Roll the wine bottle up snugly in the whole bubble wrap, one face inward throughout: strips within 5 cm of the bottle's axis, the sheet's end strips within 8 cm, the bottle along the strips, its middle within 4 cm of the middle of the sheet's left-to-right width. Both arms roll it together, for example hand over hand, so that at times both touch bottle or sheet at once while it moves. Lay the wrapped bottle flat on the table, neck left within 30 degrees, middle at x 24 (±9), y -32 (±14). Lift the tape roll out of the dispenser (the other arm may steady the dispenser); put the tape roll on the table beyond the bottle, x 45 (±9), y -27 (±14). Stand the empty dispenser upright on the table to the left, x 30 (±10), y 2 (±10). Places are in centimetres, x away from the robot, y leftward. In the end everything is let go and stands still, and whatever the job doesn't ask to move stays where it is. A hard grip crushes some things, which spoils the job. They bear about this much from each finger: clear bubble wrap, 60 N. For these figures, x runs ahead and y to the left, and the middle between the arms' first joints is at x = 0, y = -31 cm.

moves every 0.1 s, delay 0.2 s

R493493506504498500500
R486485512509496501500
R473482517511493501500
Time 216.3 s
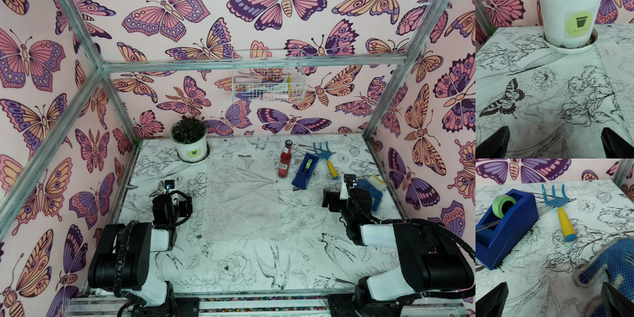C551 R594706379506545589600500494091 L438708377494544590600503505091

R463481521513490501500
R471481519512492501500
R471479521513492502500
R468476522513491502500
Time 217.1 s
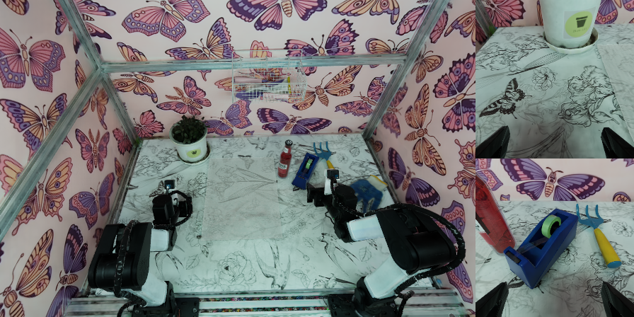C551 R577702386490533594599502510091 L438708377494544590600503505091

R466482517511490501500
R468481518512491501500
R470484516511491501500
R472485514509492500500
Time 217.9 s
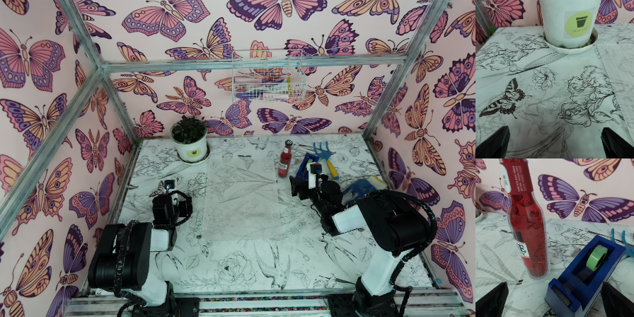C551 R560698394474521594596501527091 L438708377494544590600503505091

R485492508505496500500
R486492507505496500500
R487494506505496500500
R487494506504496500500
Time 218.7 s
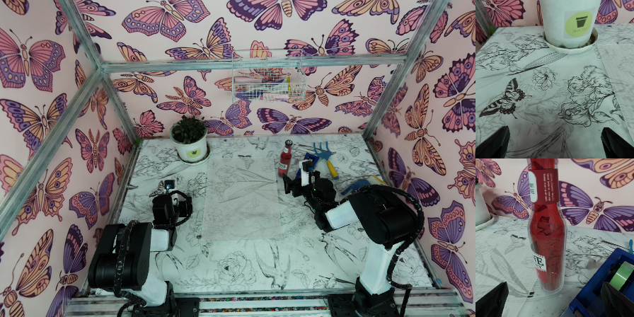C551 R553697397468517593595500533091 L438708377494544590600503505091

R495494503503499500500
R495494503503499500500
R496494503503499500500
R497495503
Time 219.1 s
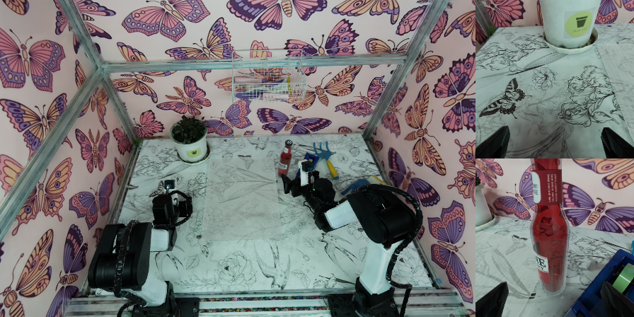C551 R552697397467517593594500533091 L438708377494544590600503505091

R498497502
hold
hold
hold
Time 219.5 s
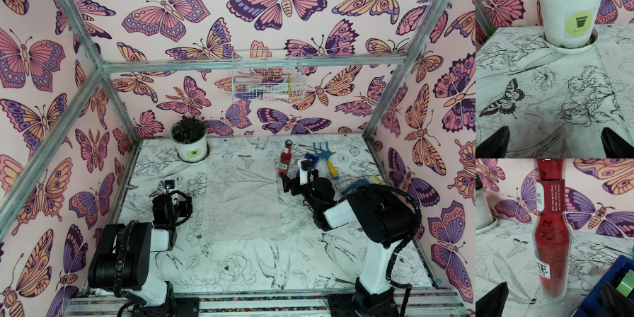C551 R552696398467514593594500534091 L438708377494544590600503505091

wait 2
R498504504
R497506509498500500500
R493508518
R490508523
R489511527497500499500
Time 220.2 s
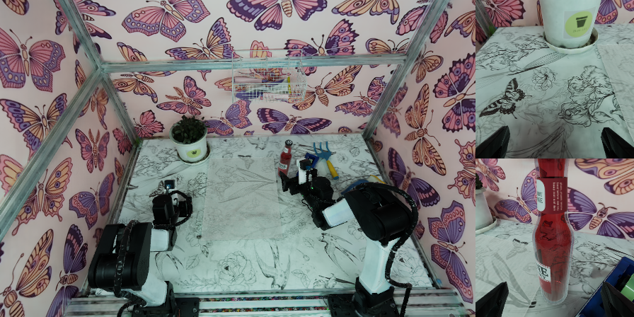C551 R550696400466514593594499534091 L438708377494544590600503505091

R489514527496500499500
R492511522496500499500
R494508517498501499500
R497507508
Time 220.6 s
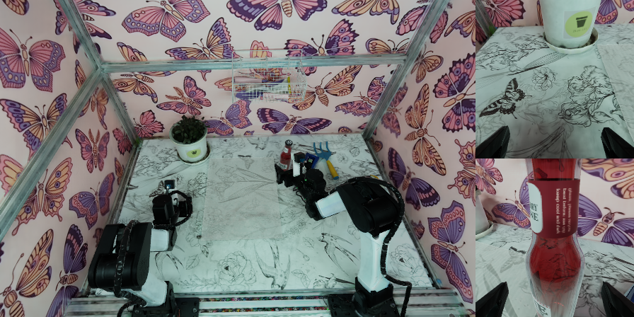C551 R546697410466513593594500535091 L438708377494544590600503505091

R500508503
R502508500497501499493
R502507500497501499493
R502507500497501499486
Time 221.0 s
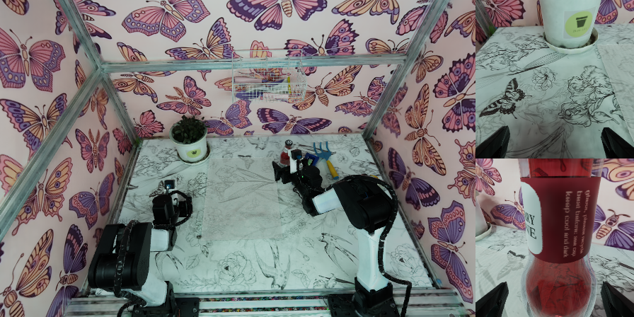C551 R545697413465512593594499535090 L438708377494544590600503505091

R502507500497501499486
R502506500497500499486
R502504500498500500486
R502502500499500500486
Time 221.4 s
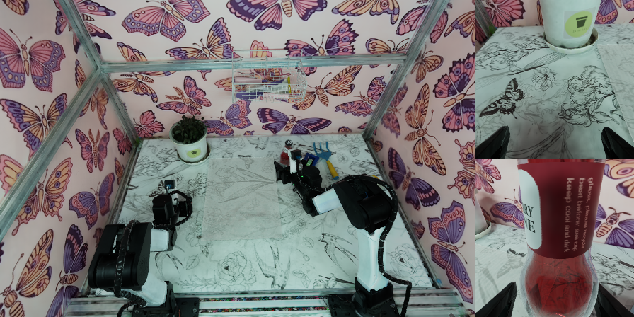C551 R545698413465514593594499535071 L438708377494544590600503505091

R501500501500501500486
R501499501500501500486
R501499500500500500486
R500499500500500501486
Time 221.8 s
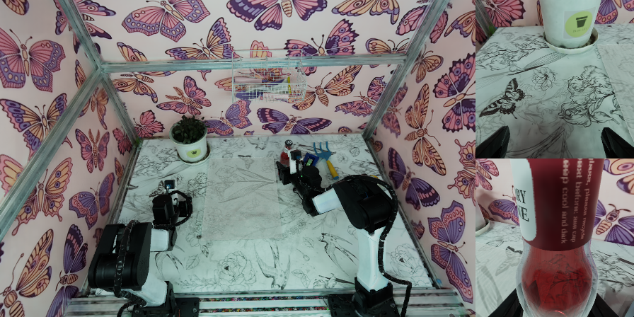C551 R545699413466515593594499534052 L438708377494544590600503505091

R500500500500500501493
R499499500500499500493
R500499499498500500493
R500499499496500499490
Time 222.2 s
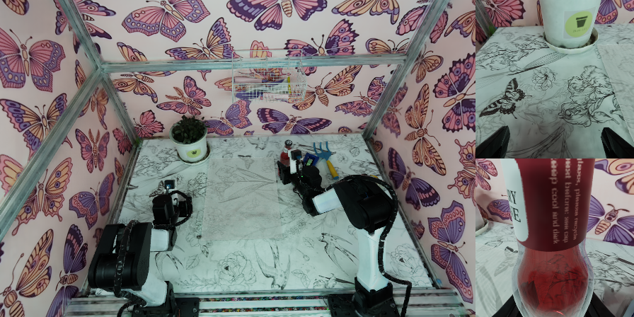C551 R545699413467515593594499534049 L438708377494544590600503505091

R499479499498499500490
R500460499500500500490
R500461498
R500462500505500502490
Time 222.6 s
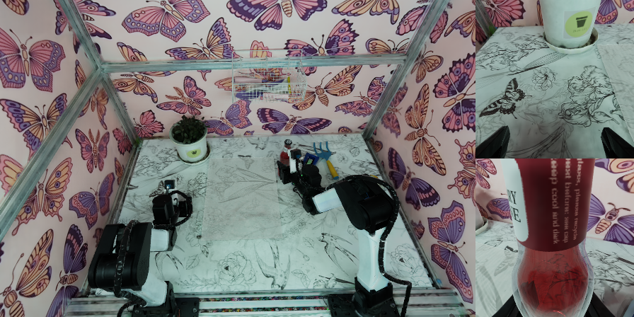C551 R545699413467518593594499534049 L438708377494544590600503505091

R499462503509500503490
R499462504510500504490
R499461504510500504490
R499462504510500504490
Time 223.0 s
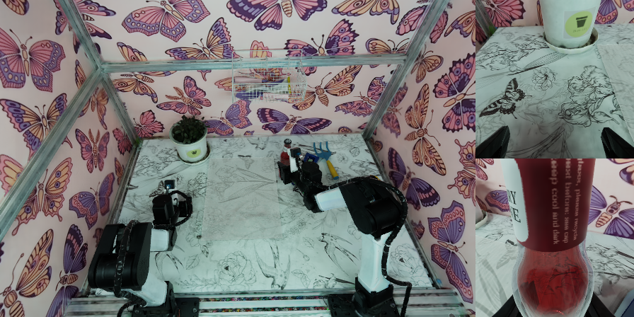C551 R546699412467524591594499534049 L438708377494544590600503505091

R498462504510500504490
R498463505510500504490
R498464505511500504490
R498469505510500504490
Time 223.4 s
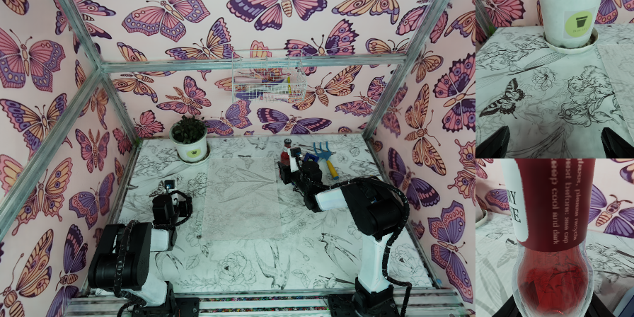C551 R546698411467525591594499534049 L438708377494544590600503505091

R498476505508500503490
R499483504507500503490
R499489503505500502490
R500493501503500501490
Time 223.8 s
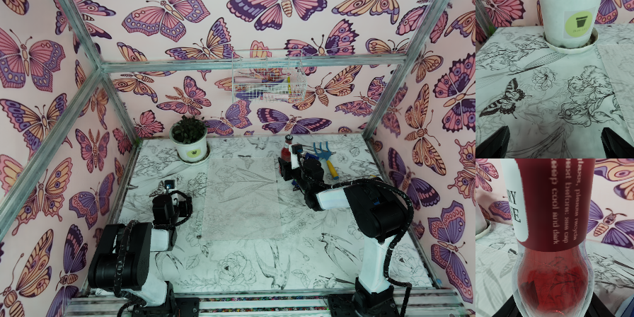C551 R546692412467519592594499534049 L438708377494544590600503505091

R500498501
hold
hold
hold
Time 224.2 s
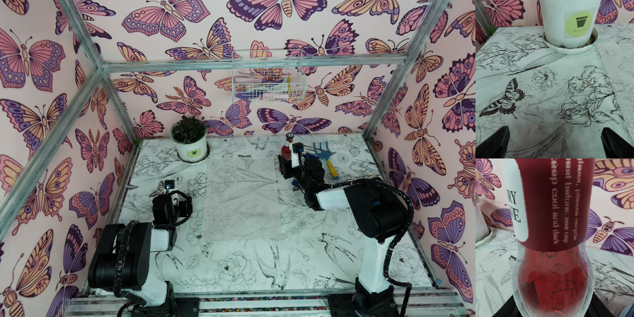C551 R545689413466515593594499534049 L438708377494544590600503505091

hold
R500502500
hold
R500502500
R500502500
R500502500
R486500494497497495490 L501499495499502505500
R472498488494495490490 L503497491499504509500
R463496484493493487490 L503495487498506513500
R463496478491491483490 L504490484499507517500
R472501476489491479490 L507488481499509520500
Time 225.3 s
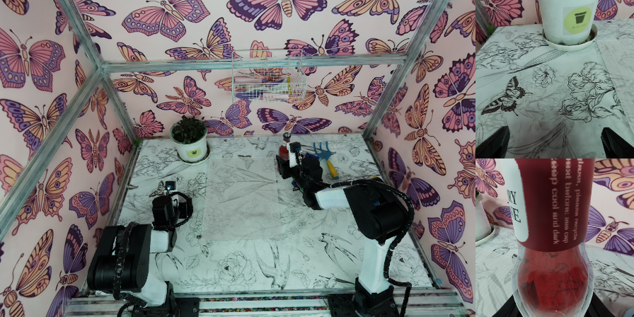C551 R541689412464518592593497537049 L438708375494545589600507503091

R485509477487492475490 L508490477498510523500
R491516478485492472490 L508492475497511524500
R495520477484492471490 L509494475497510525500
R496522476483491471490 L510496475496510525500
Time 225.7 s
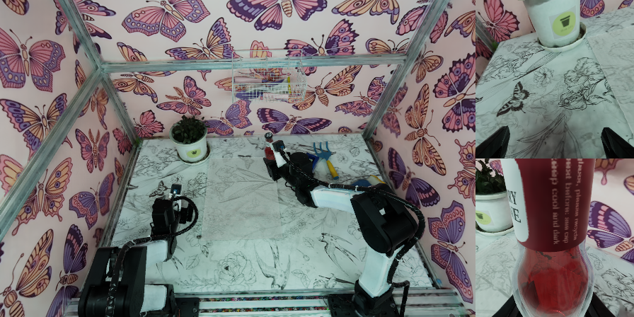C551 R528683405456528585586486549049 L441703370495543590597524494091

R494522472483490470490 L511499475496510525500
R494521470483489470490 L510500476495509525500
R496519469483489470490 L510503476495509526500
R500519468483489470490 L511504477496508526500
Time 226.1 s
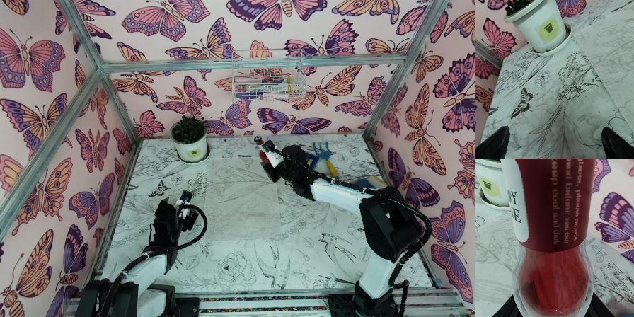C551 R525684401457547577576473559049 L445700363496542591587546482091

R502519468483489470490 L511506477496508526500
R503522467483489469490 L510506478496507526500
R503527466482489468490 L510504479497507526500
R503534465481489467490 L510504479498506526500
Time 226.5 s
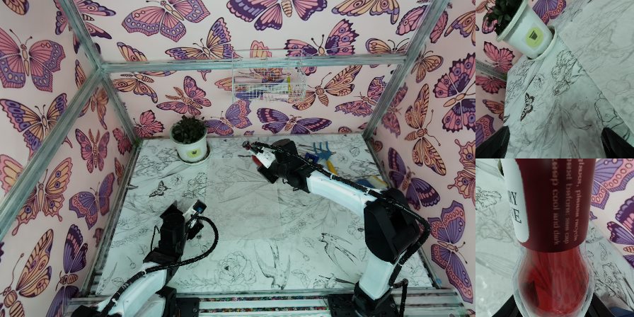C551 R520681395460562568562464570049 L452699356498542591571564472091

R504543465479489465490 L510505479498506526500
R507550464477489463490 L508505480498505526500
R510551464477489462490 L507504481498505526500
R512549463477489462490 L507502481499505526500
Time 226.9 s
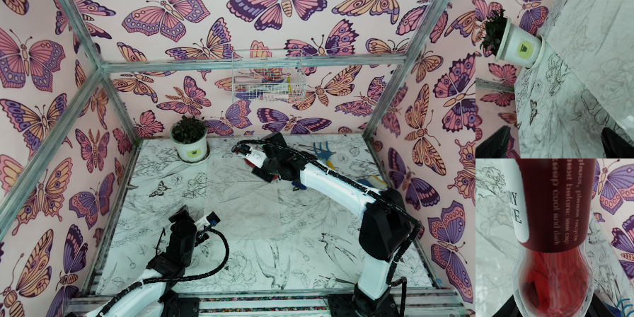C551 R514678389466573559545458579049 L459699350500542591551578464091

R510549461478489462490 L508500482499505525500
R509551459478490462490 L509497483500505524500
R507560459480491464490 L508495487501504521500
R508567460480492466490 L508492492503503517500
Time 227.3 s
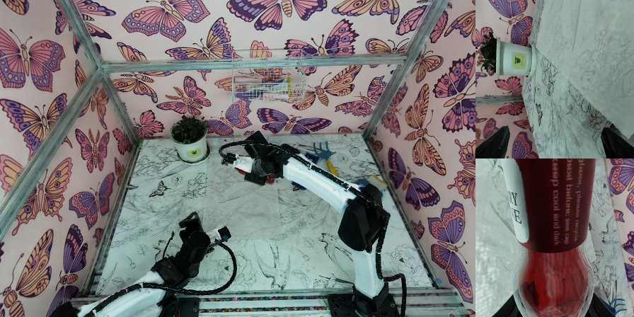C551 R508683384477585548527458587049 L464702343500545590526587457091

R511569463482494467490 L507493494503501515500
R518559470484496471490 L504492497503500511500
R521552476486497473490 L509495499503499506500
R524545480488497474490 L512498500503498503500
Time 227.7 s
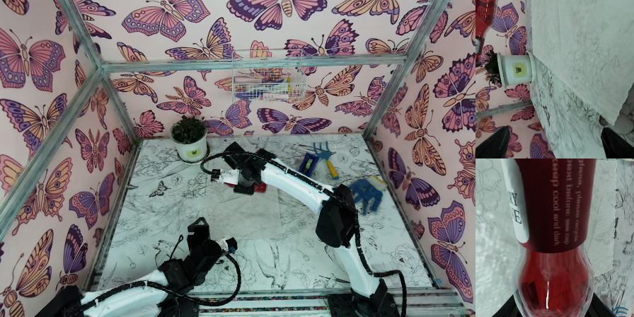C551 R500694378487592538512463592049 L468703339499545589506589455091

R523543483489497475490 L517500500503498500500
R525543481489497475490 L517497502504498497500
R527543478488497475490 L515494504505497494500
R529540476488497475490 L514490505506497492500
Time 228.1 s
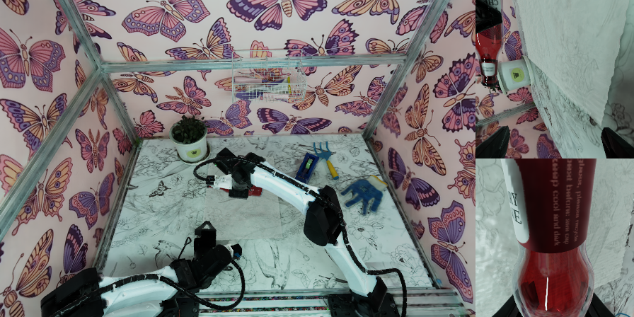C551 R497701378492593536508465593049 L471707337496547588495588453091

R530537477488497476490 L513490505505497493500
R530535478488497476490 L513491504505497494500
R531535479489498476490 L513491504505497494500
R531536478489498476490 L513493504504498495500
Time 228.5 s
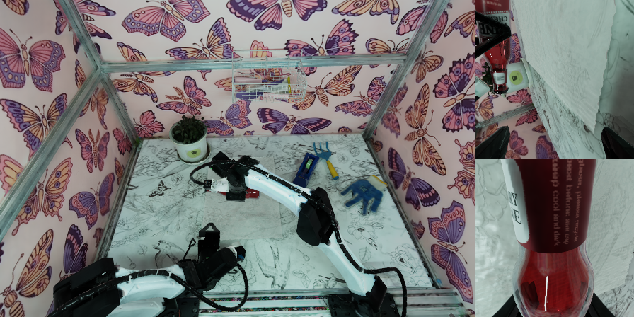C551 R495705377494594534505466594049 L474709336497546589496589454091

R533535477488498476490 L510492504504497495500
R535532476488498477490 L508490504504497495500
R535530477489498478490 L506489504504497495500
R536528477489498478490 L505489504504498495500
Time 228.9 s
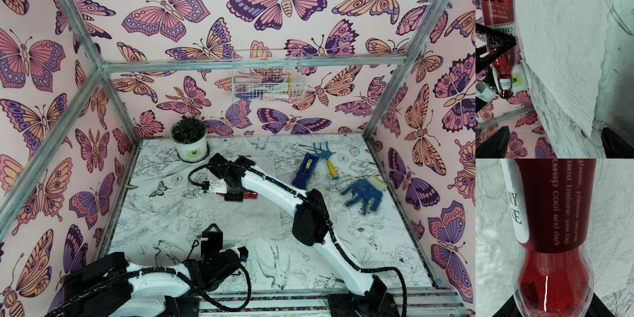C551 R493707378496594534504467594049 L476710336497546589496589454091

R536528477489498478490 L504489504504498496500
R536528477489499478490 L504490504504498496500
R535526478489499479490 L503491504503498497500
R531522479490499482490 L503493503502499497500
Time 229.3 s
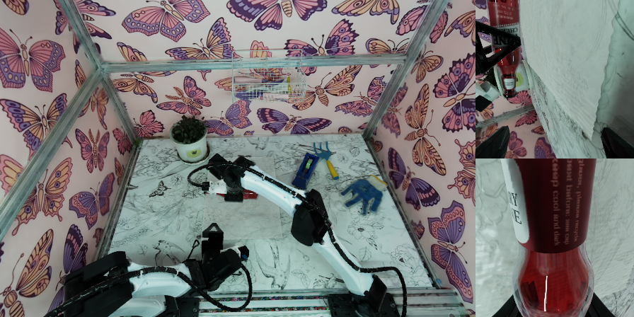C551 R494708378498594533503467594049 L476709337497545589498589455091

R526513481491499486490 L502496501
R521504484493500490490
R516500487495500493490
R513500490496500494490
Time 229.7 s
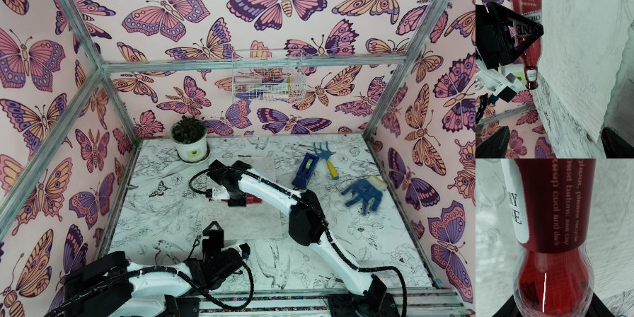C551 R499714375508595529499471596049 L477707338497543590501590457091

R510499491496500496490
R507496494498500498490
R503496497
R501495499
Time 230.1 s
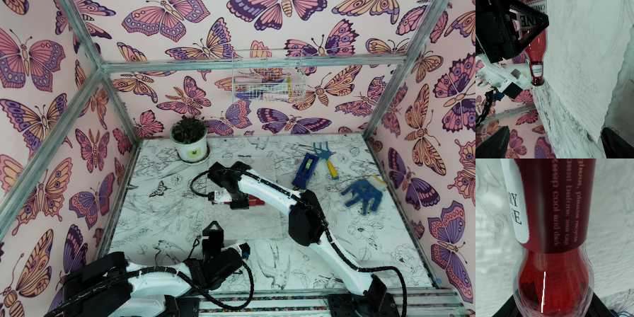C551 R502715373513596525497475597049 L477707338497543590501591457091

R499492501
R498491502
R498492502
R498492502
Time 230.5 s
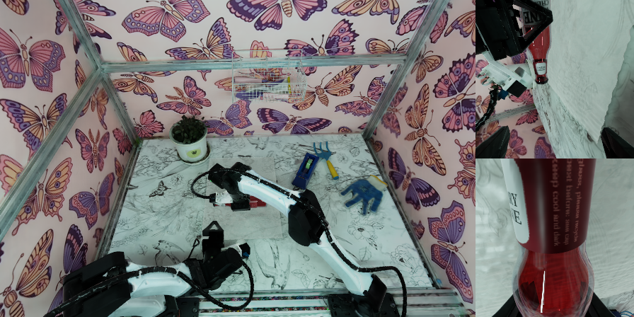C551 R503717372515596524496476597049 L477707338497543590501591457091

R498492501
R498494501
R499498501
R499502501
R499503500
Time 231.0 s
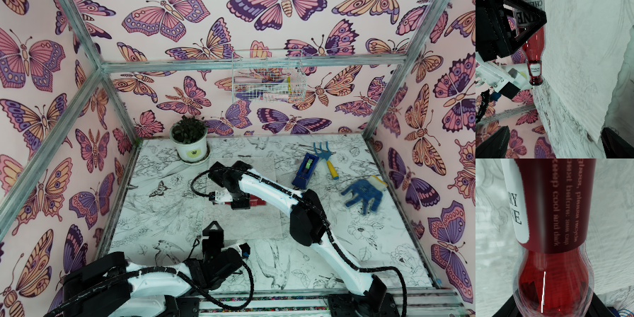C551 R502714372513596525497475597049 L477707338497543590501591457091

R500503500
R500503500
R500503500
R500503500
R500503500
R500503500
R500503500
R501507500
R501511501
R503514501500500499490
R503513500500501499490
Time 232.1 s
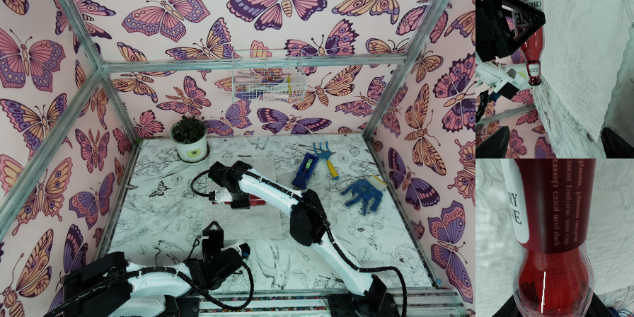C551 R502715372513596526497475597049 L477707337497543590501590457091

R503511501
R503508502501501499490
R502505502
R502504501
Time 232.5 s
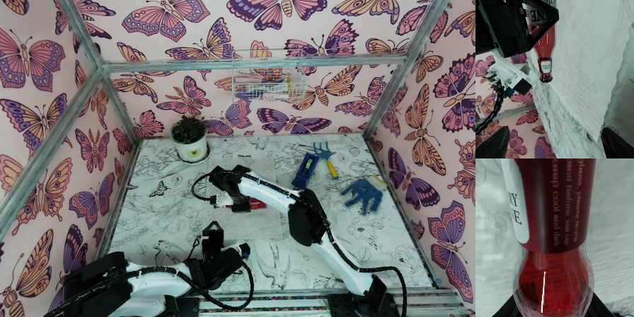C551 R503720371515596524496476597049 L477707337497543590501590457091

R503504500
R502504500
R502504500500500499526 L504500502501500498500
R501504500500500499526 L508499505502500496500
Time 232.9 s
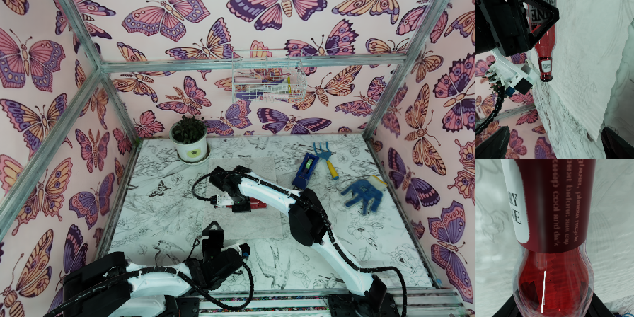C551 R503720372515596525496475597049 L477707337497543590501590457091

R506490497498500498519 L508503505502500496500
R510478493496500496500 L507506505501500498500
R512472491495500496500 L504507505
R511465495498498503500 L502507504
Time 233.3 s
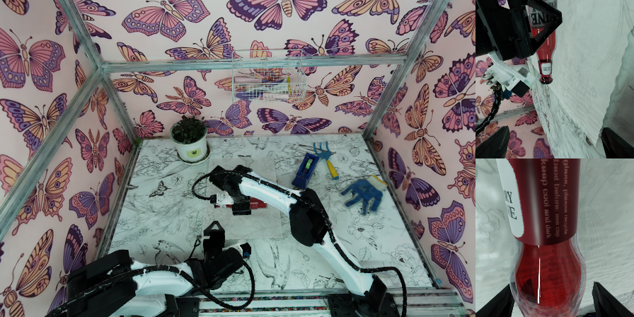C551 R504718372515595527496473596074 L479708338498542591502591458091

R514465496500496509500 L501508504
R512477497500497509500 L500507503
R513481499501495516500 L498508503
R515490497500492520500 L497508502
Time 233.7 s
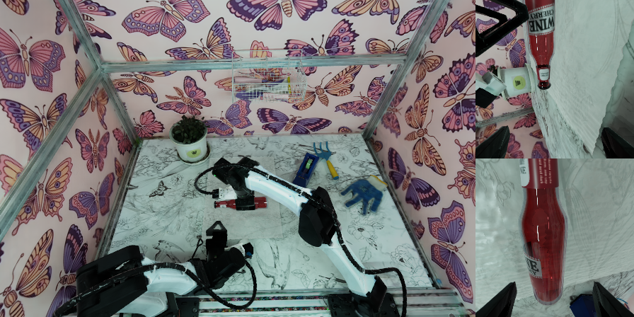C551 R507705371511595528496472596074 L481709339499542591503591458091

R525497490498490522500 L494510502499499502500
R523491493500489525500 L492511501499499504500
R507493498501491522500 L492509500499499504500
R503494497501489522500 L493507500499499503500
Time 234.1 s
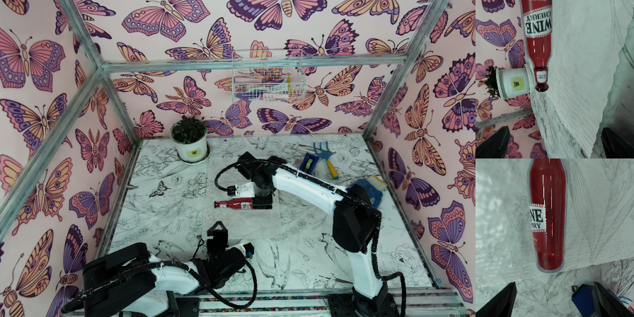C551 R519698368496596529497471595074 L481711339499542591503591458091

R504498496500489521500 L493506500
R507503491498489518500 L493506500
R508499494499492517500 L494506500
R503498496500493515500 L493506500
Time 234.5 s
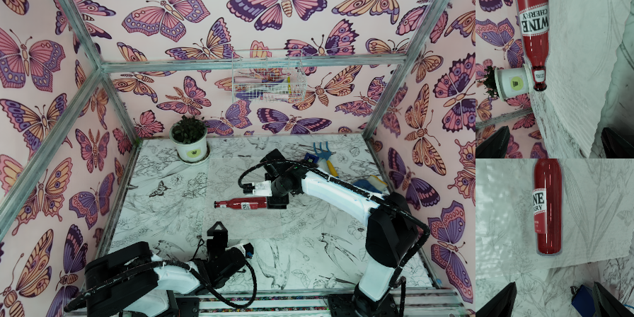C551 R527694366477592531497467594074 L481712339499543590502590457091

R502502494498493513500 L495505500
R501503494498494511500 L496503500
R500504495497494509500 L497503499
R499505494497495508500 L497503499
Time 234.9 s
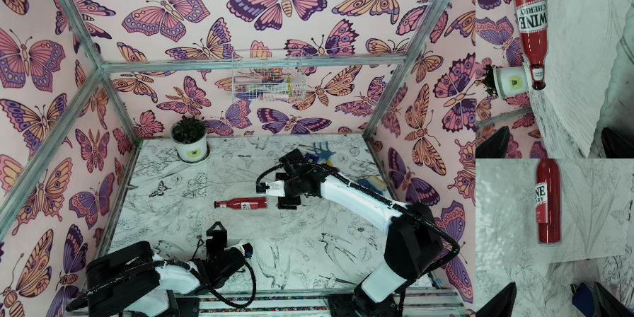C551 R532691365465588533498464593074 L480712339498543590502590457091

R499505495497495508500 L497503499
R500506495497496507500 L498503499
R500505495497496507500 L498503499
R498505496497496506500 L498503499
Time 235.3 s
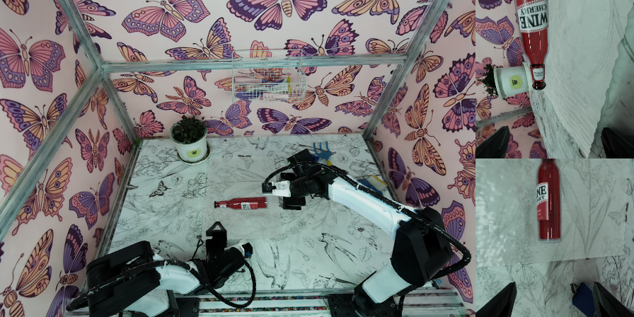C551 R535691365460586532498464593074 L480712340498542591503591458091

R496506496496496506500 L498503499
R494507496496496505500 L498503499
R493508496496497504500 L498502499
R493509496496497503500 L498502499
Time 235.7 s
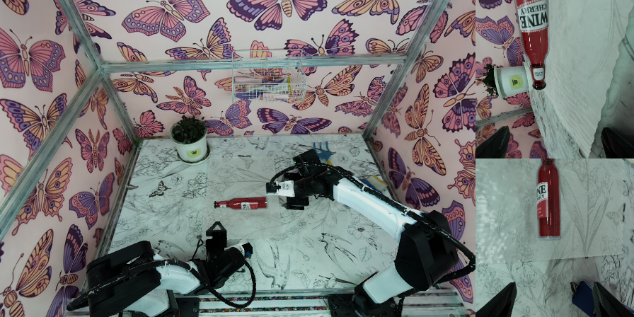C551 R536690364457584532498463593074 L480712340498542591503591458091

R493508496496497503500 L498502499
R494508497497498503500 L498502499
R496508498497498502500 L498502499
R498507499 L498502499
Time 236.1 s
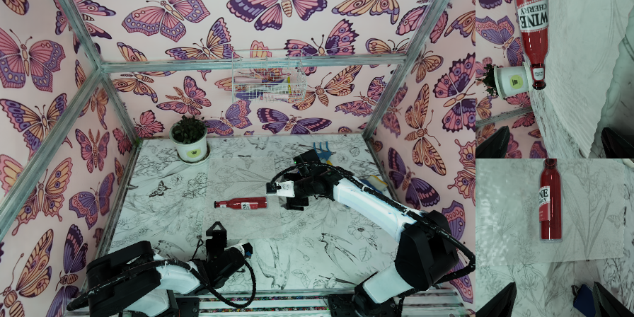C551 R535690364455584531497464593074 L480712340498542591503591458091

R499505501 L499502499
R500504501 L499502499
R501502501 L499502499
L499502499
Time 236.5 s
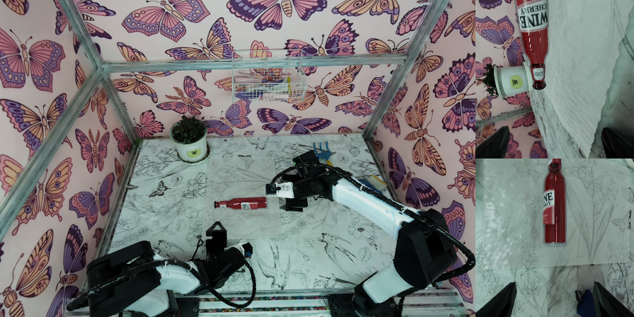C551 R534691363453584528496466594074 L480712340498542591503591458091

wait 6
L498502504
L498502508
L499502511
L501501512
L504500512
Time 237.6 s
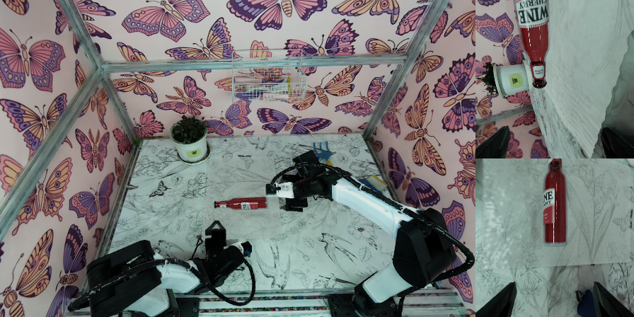C551 R535692363453584528496466594074 L478712341496542591502591458090

L505499512500503499500
L507496512500504498500
L508493513500504498500
L509491517500504497500
